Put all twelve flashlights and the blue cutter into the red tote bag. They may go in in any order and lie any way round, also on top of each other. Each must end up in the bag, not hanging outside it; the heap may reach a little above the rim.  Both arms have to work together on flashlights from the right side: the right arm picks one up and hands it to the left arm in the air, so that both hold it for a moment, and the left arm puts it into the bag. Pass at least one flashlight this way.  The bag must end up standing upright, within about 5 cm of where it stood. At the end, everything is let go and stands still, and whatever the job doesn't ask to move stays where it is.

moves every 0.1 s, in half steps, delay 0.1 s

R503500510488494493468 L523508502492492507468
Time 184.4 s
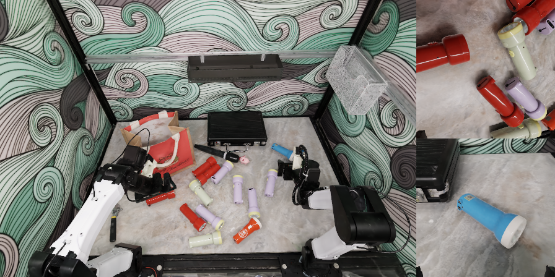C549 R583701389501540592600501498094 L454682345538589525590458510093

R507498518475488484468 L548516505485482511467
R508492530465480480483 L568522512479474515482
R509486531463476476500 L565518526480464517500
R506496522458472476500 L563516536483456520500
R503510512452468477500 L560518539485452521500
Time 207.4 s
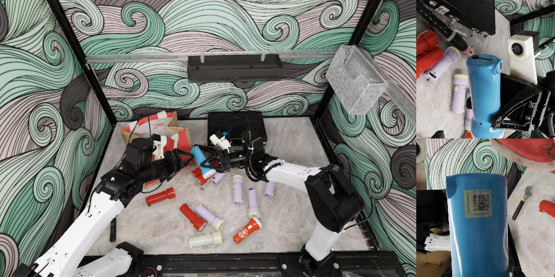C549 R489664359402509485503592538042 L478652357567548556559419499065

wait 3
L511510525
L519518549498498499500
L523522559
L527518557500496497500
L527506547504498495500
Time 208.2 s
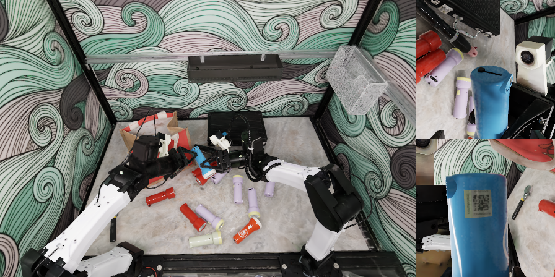C549 R488664359402510485503593538042 L480657363566551555560420502065

L528500540506498495500
L524500535505498496500
L520498530505498496500
L512498524
L512498521
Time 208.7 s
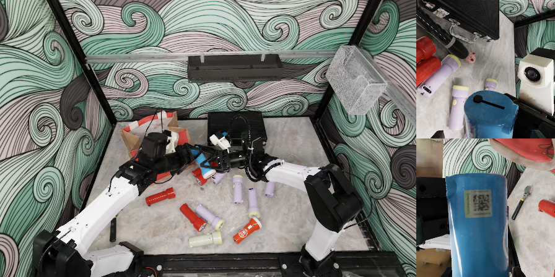C549 R488664360402510485503593538042 L485659368567549556559419501065

L513500519
L516504519
L515506521
L513506519
L510502517
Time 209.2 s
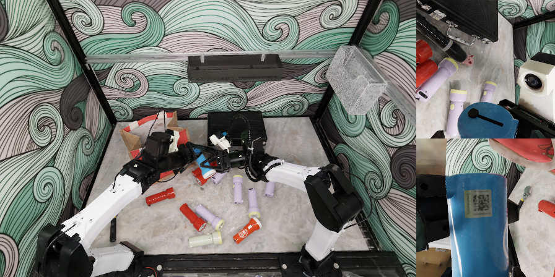C549 R488664360402510485503593538042 L486660370567549556559419501065

L508498513
L505496511
L505498511
L503498510
L504498508
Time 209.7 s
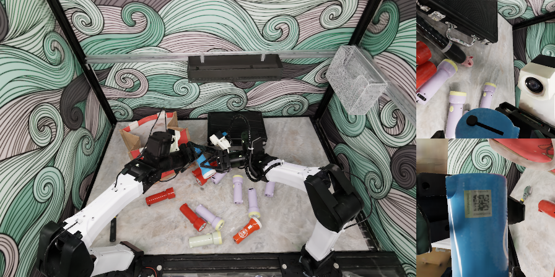C549 R488664360402510485503593538042 L487660371567548557558419501065

L504498508
L502494507
L502492504
L500490503
L502490501
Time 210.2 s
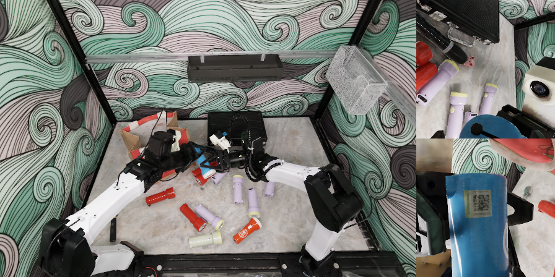C549 R488664360402509485503592538042 L487661372566549557558419501065

L502492501
L500496500
hold
hold
hold
L500500500500500500460
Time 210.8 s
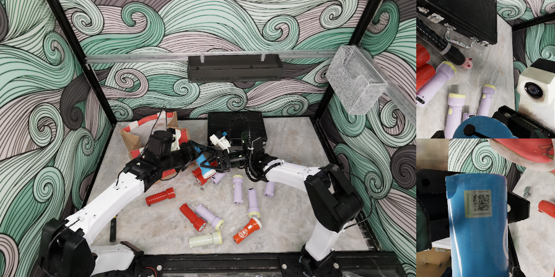C549 R488664360402509485503592538042 L487660372567548557558419501065

L500500500500500500460
L500500500500500500471
L500500500500500500480
L500500500500500500480
L500500500500500500480
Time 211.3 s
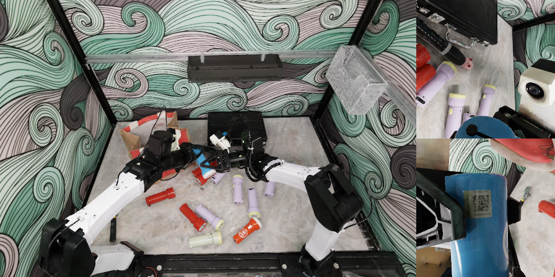C549 R488664360402509485503592538042 L487660372566548557558419501038

hold
hold
R500500500500500500522
R500500500500500500522
R500500500500500500518
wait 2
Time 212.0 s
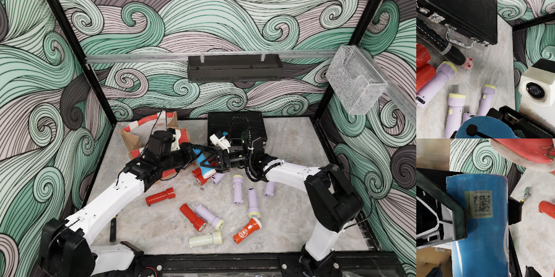C549 R489664360402509485503592539062 L487660372566548557558419501038

hold
R526498505 L477494488
R551496508 L454488479
R577504507495500486500 L430478474495496511490
R592512500490500473500 L416470473489494522490
R578508485490496473500 L433478473484496525490
R562510476488494466500 L441482479479496532490
R552526469482494460500 L444498481473492540490
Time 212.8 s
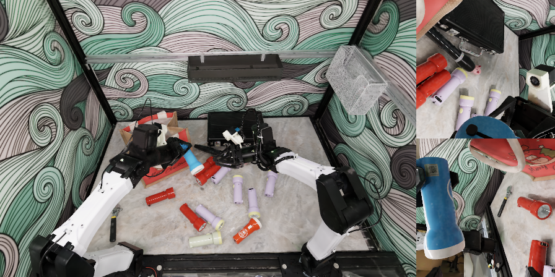C549 R503666366403521490516591537062 L475651371559554560564424506038

R548538468478498452500 L443508493469486546490
R544548470476502448500 L441516499466482550490
R542562474473506443500 L440524501467480552490
R541568475473510443500 L441524499465478554490
R537564477475512442500 L440522501467476555490
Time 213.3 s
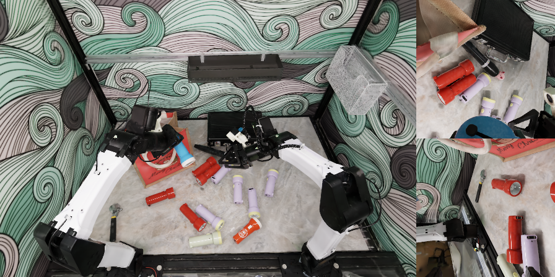C549 R509671364412546490542586530062 L468645375537573558579443522038

R535556479477512443500 L443520500470476555490
R530552480479514445500 L440522501470476555490
R530550480480514443500 L436522500470474555490
R533552479480518443500 L436522503471472556490
R533550482480520443500 L436522500471472556490
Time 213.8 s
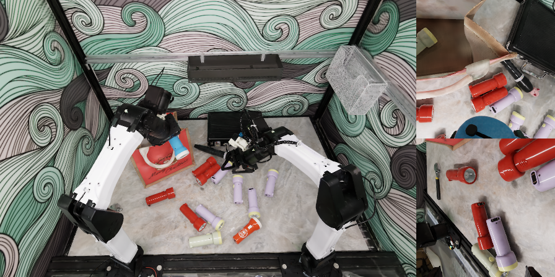C549 R513679363430571492569570521062 L462643382508585552587469538038

R535550483481524444500 L447522488476478542490
R536548484484524444500 L455524477480486530490
R536546484484526444500 L461522469483490520490
R538544486487528443500 L472516474487494515490
R539542487489528445500 L478512479489496512490
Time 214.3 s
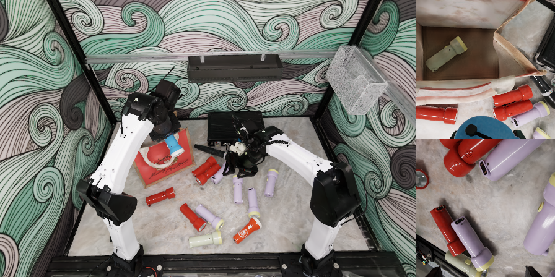C549 R516688363455589495588546510062 L458645383492588547587484546038

R542540486491528444500 L481512481490496510490
R537528487491522459500 L485510487491496508490
R534524488494522461500 L492508491495498506490
R534522488494522464500 L495506496
R531520485494520464500 L500504500
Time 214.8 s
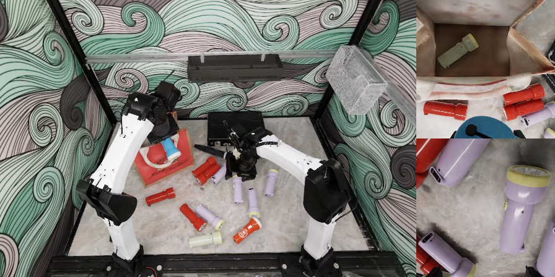C549 R520694363476597499597524499062 L455646380487589544587489548038

R526516485494516471500 L502504501
R526514485495516474500 L502504501
R528512486495516474500 L502504501
R526514485496516472500 L502504501
R526516485495516469500
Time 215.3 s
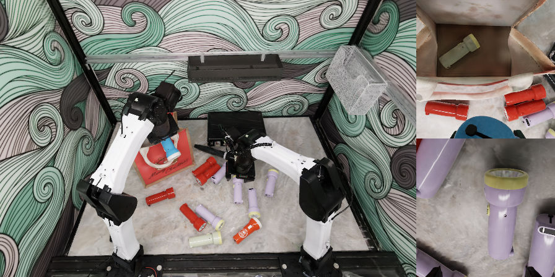C549 R522697363489599501599512492062 L455646380486589543587490548038

R523512485495512474500 L502504501
R522504487494510481500
R521500485495508486500
R519498484494506488500
R517498483494506491500
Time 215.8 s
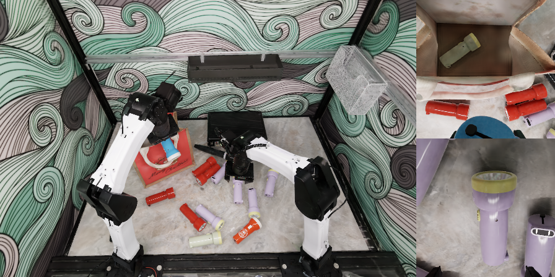C549 R523699363495600502599505489062 L455646380486589543587490548038

R517498483494504491500
R513498485494504491500
R509498487495502494500
R506498492
R502500497
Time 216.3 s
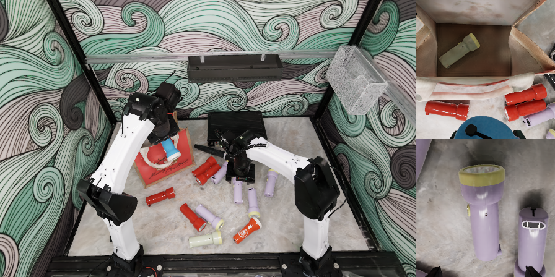C549 R525698361500600500599500487062 L455646381486589543587490548038

hold
hold
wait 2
R499516492502498501493 L490492527504506495490
R496530482502496501493 L478484553508512493490
R496540475 L475478571510516490490
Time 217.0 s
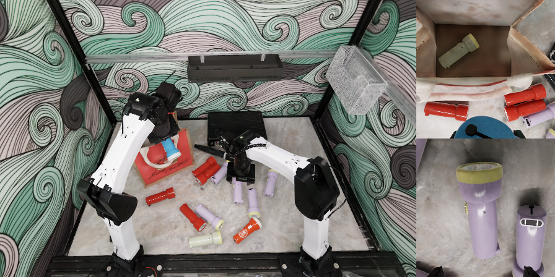C549 R525700360500600499599499487056 L455646383488589543588489546038

R496540472502494501500 L471474583514520491490
R493534475505494504500 L477474585515526489490
R494528478505494506500 L483476581517528490490
R493534485507496508500 L482486586520532490490
R493538492508498509500 L482496586521536491490
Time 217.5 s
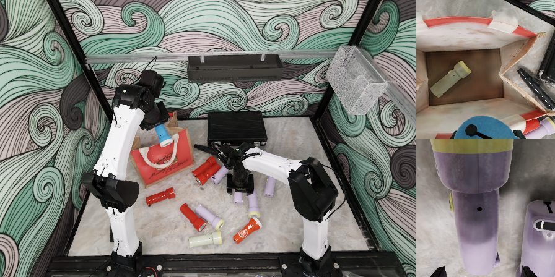C549 R525710354504600495600496491056 L447645399496586550591483538038

R491540498508500509500 L485498585521538491490
R492536501508500509500 L490518585522540494490
R491530506508500509500 L496536584524544495490
R492528504505500506500 L500540572524542498490
R494518501504500505500 L505530558528542498490
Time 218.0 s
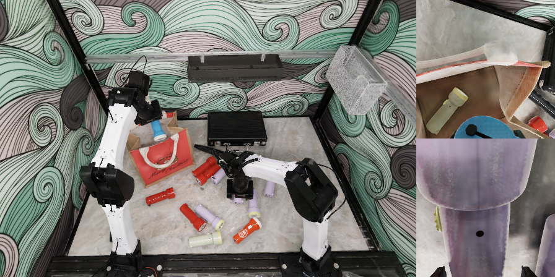C549 R525717353501600498600499492056 L442657411507585552596480519038

R497514500 L507516548534542500490
R501512496 L510512537536542502490
R503512492 L511508523534540505490
R504512491 L510506517532538506490
R504512491 L512504511531536508490
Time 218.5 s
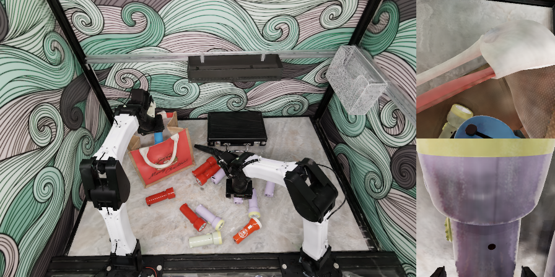C549 R524718354500600500600500492056 L442675414516584552599483498038

R502508494 L511508498525534511490
L508510486518534513490
L508508479512532514490
L506514475503532517490
L506522472494532518490
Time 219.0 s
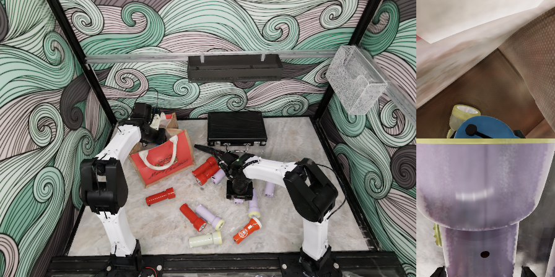C549 R524719354500600500600500492056 L442687409517586549598492480038

L496532475485530521490
L493552472474528525490
L488572476465526527490
L485570479465524527490
L486546482474518518490
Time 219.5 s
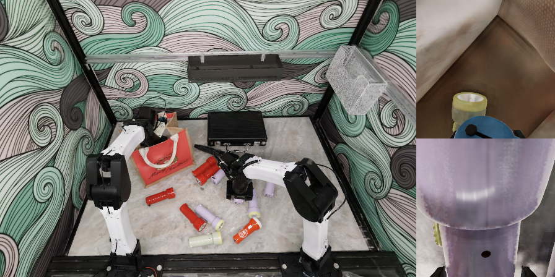C549 R524719353499600500600501492056 L441699406510594532594502466038

L487528481482514514490
L489518485487512511490
L489518487490510510490
L491522488490510507490
L494520488491508506490
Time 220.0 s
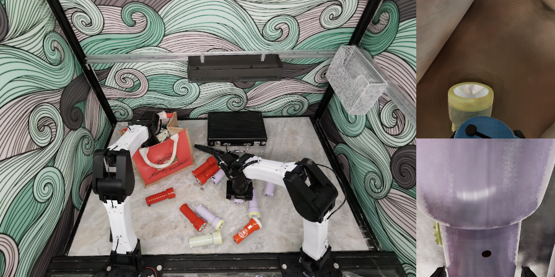C549 R524719353499600499600501492056 L439705403504597523591506460038

L495518486489506505490
L495518486490506503490
L496522485489506505490
L496522485489506505490
L495522484489504505490
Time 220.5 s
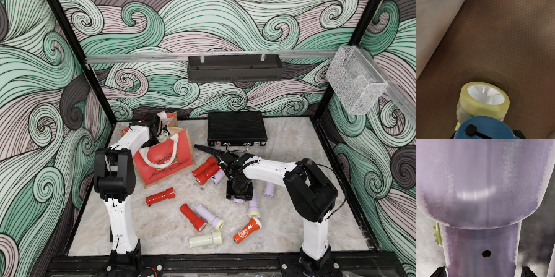C549 R524719353499600499600501492056 L438707402502598521590508457038

L495520484490504503490
L493516485492502501490
L495514484492502501490
L496514485492502501490
L496514485492502501490
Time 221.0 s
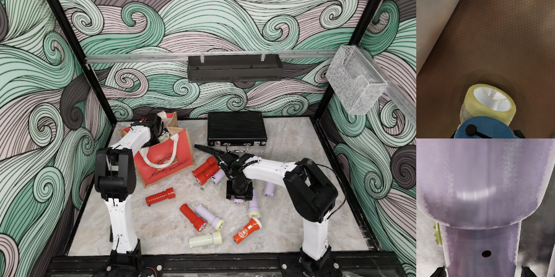C549 R524719353499600499600501492056 L438708402501598521589508456038

L496514485492502501490
L496514485492502501490
L498514486492502501490
L498512486493500500490
L498512489493500500490
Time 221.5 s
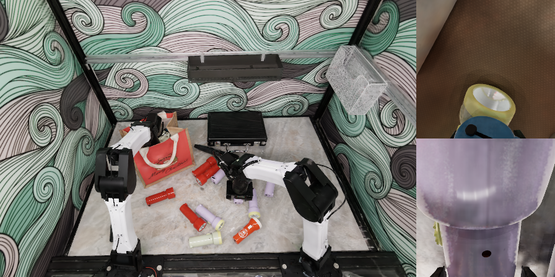C549 R524719353499600499600501492056 L439708402501598520589508455038

L498512489493500500490
L497512490493498500490
L497512490493498500490
L497512490493498500490
L497510490494498501490
L497510490494498501490
L497510490494498501490
L496510492
L498510493
L498510496
L497510498
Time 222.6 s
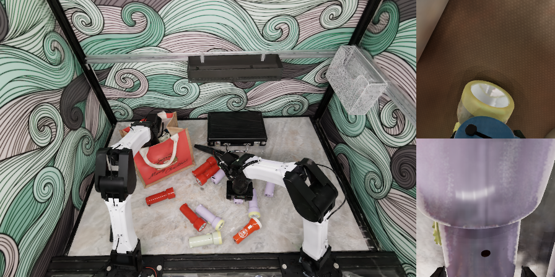C549 R524719353499600499600501492056 L438708401501598519589507454038

L498510499
L497510500
L497508500
L499508502
L499508502
L499508502
L499508502
L499508502
L499508502
R500500500500500500462 L499508502498498499515
R500500500500500500462 L499508502498498499515
R500498500500500500480 L499508502498498499512
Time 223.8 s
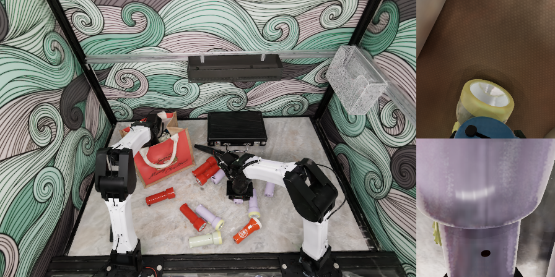C549 R524719353499600499600501492037 L438710400499599516588508454051

R500500500500500500481 L500500500500500500500
R500500500500500500481 L500500500500500500500
R500500500500500500481
hold
L504492501
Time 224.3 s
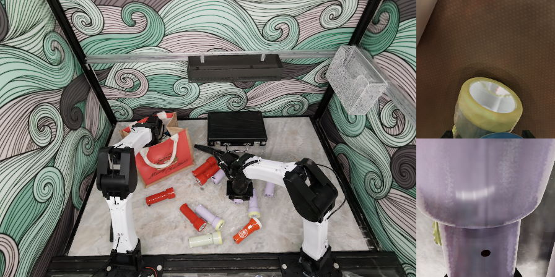C549 R524719353499600499600501492037 L436713399496599514588510453051

L508482506505500496500
L508480506506500495500
L508480506506500495500
R500470500 L522440521515494483500
R500440500 L536400536526488472500
R499412502 L541372542539482464500
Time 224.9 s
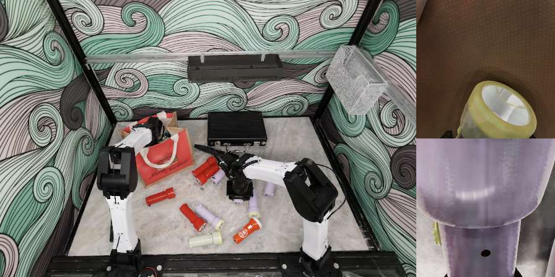C549 R525718352501600497600499491037 L437712399500599513589506455051

R492390507 L539348551552478463500
R482396507500492517490 L530348554559476464500
R475412504494484528490 L523364554559474467500
R470432503490478537490 L513380559556472467500
R466440505489474542490 L511382570554470467500
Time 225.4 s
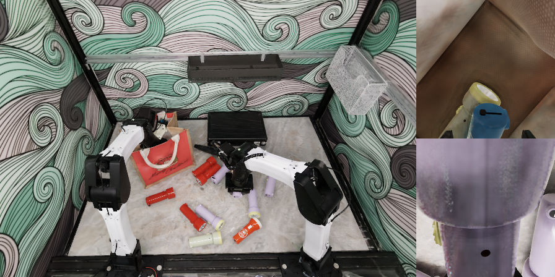C549 R521704353493600494600507496037 L443692402516592536595496468051

R470448508494478535490 L509396566546478474500
R467446508498478536490 L504386570542476476500
R464448508500478534490 L500378572538476478500
R465446511500478537490 L495360578539472477500
R471452513502484531490 L495378568535478483500
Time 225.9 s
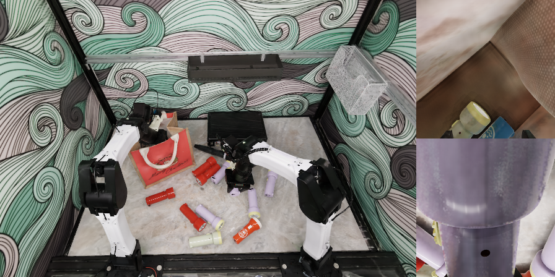C549 R517699353478597486597523505037 L443679410522583551597486481051

R471452513502482531490 L495388541526478482500
R469452509502482534490 L494394518517478480500
R463448513502480538490 L491378508517474477500
R471458513502484531490 L492390511517480483500
R468456514502484534490 L497396488517484483500
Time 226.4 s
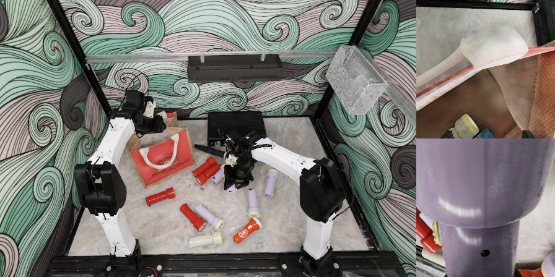C549 R514694354466592481592537512037 L442666413523579557597476494051

R466456512502484534490 L503400462517486480500
R463456513502482538490 L505390442518486476500
R469460515502484534490 L504398454520488480500
R467460515501484536490 L508412452518492479500
R465460514502482538490 L513432445515494476500
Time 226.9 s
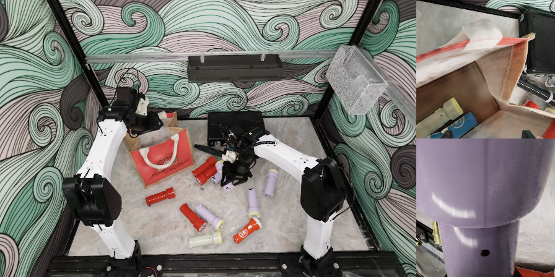C549 R510689354454586477585550518037 L443655403528575559594465500051

R461456513502482541490 L516444435512494474500
R459452515502482544490 L519436430515496473500
R458450514504482545490 L525430429518496471500
R458450516503482547490 L527434433517498470500
R459448515505482548490 L531442434517498470514
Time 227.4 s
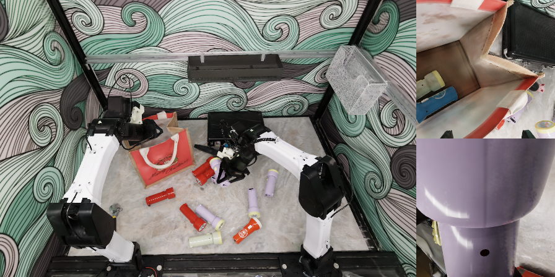C549 R506685355442576471573565523037 L447652385539572557587450504051

R458446516506482549490 L537448436515500469514
R459446515506484549490 L541452438514502471508
R458444516508484550490 L548450441517502470500
R457442518509486551490 L556452444518504471500
R459442519511486553490 L559458447518504471500
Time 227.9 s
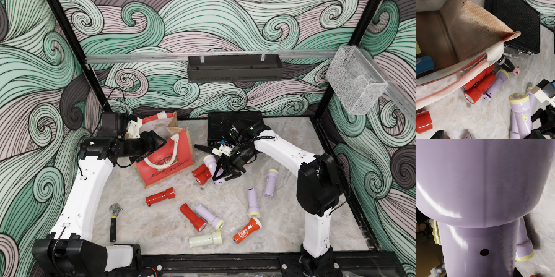C549 R501680355430563466557578527037 L454651369550567555577436507065

R459442519511486553490 L564458457520504473500
R460440520511486555490 L568462465521502471500
R462442522513488554490 L570464469520502473500
R465442521514490552490 L567466487522498474500
R469444519513492549490 L559464504522496477500
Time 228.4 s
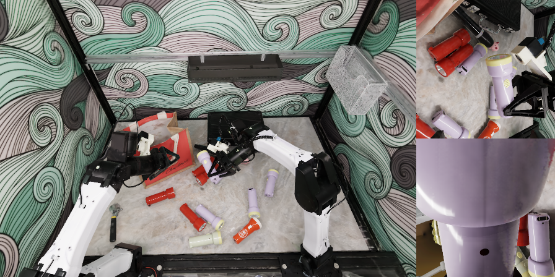C549 R495674356420547463538587531037 L467654355563560549567426505065

R473450517511492545490 L550464519524492481500
R478458513509492539490 L541462525526492482500
R482460511507494535490 L533456526527492483500
R486466509505494531490 L525452526527492483500
R488472509504496525490 L518446526528492486500
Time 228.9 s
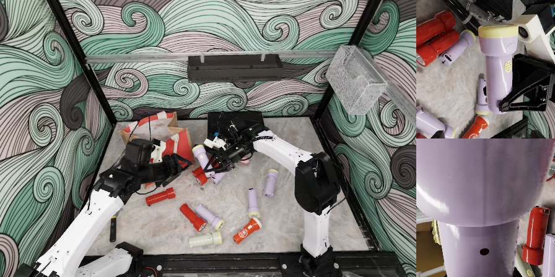C549 R492670358415537462524591535037 L476658354567557548562422506065

R487468508505496526490 L511444525527492487500
R485466507506494529490 L505444524527494490500
R485462507506494532490 L503446522526494492500
R484456508507494535490 L503448520526496492500
R485456507507494535490 L503448520526496492500
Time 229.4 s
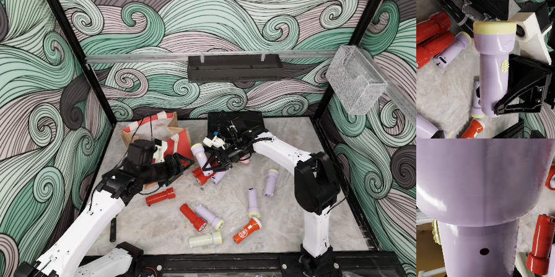C549 R490670359412530462517592534037 L477657355567555550561421506065

R488456506509494531490 L504452518523496492500
R492454504511494525490 L504462515519498494500
R496454502511494523490 L503476512512498497500
R497456500510494520490 L501484508507500498500
R498458499510494520490 L502490504
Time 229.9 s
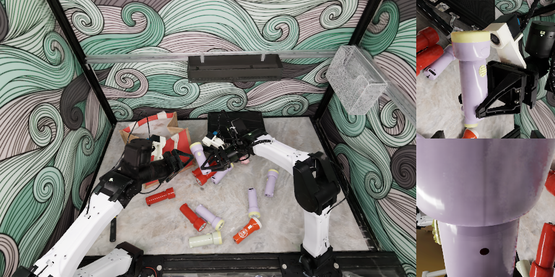C549 R489669359411525462512593534037 L477652357568548556558419499065

R498460499511494518490 L502494501
R498464499508496516490
R501470498509498512490
R501476498507498508490
R502486497
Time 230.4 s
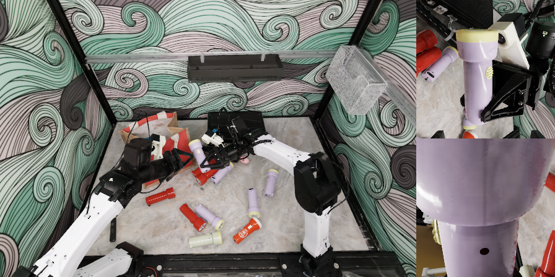C549 R488665359410520461504592538037 L477651357568547556558418499065

hold
R500504500
R500506500
R500506500 L500506500
R500504503 L500504500
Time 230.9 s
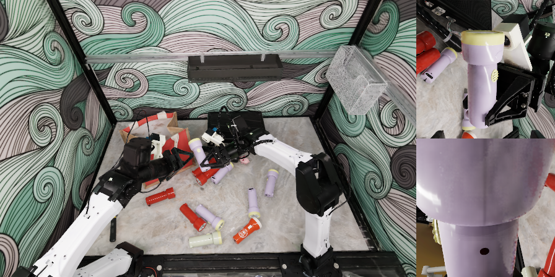C549 R489664359410519460503592538037 L477651357568547557558418498065

R500504503 L500504497
R500504503 L500504497
R498502503
R498502503
R498502503
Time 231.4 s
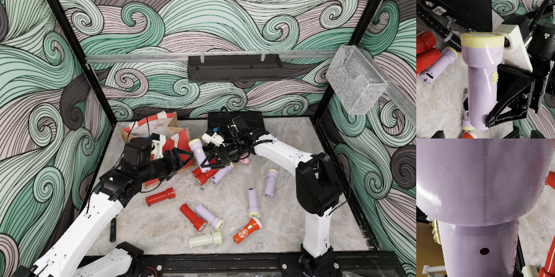C549 R489664359410519460503592538037 L477651357568547557558419498065

R499502504
R499502504
R499502504
R499504502
R499508502
R499508502
R499506502 L515514521499502502500
R499506502 L528526543498504503500
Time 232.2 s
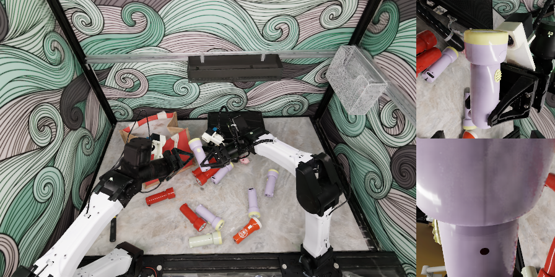C549 R489663359410519461503592539037 L477651357568547556558419499065

R499506502 L538534560496506505500
R499504502 L534518552
R500504500 L532498544508504499500
R500504500 L533484536514504495500
R500504500 L533488536512502494500
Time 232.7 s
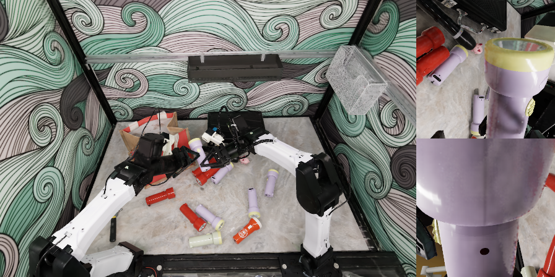C549 R489664359410520461503592539037 L483660365567553551562421501065

R500504500 L528494536510500497500
R500504500 L524494532508500496500
R500504500 L517488527508498496500
R500504500 L514486525508498496500
R500504500 L515488523508498496500
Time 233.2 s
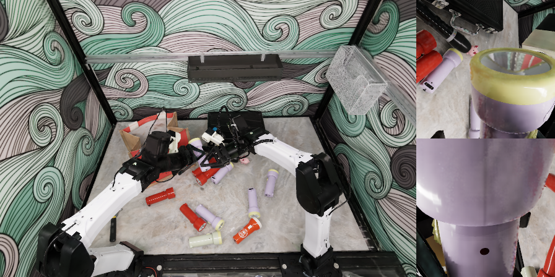C549 R489664359410520461503592539037 L486662368568553551561421499065

R500504500 L519490524507498498500
L519494524505496496500
L517494525505496496500
L511490523505496496500
L509488519505496496500
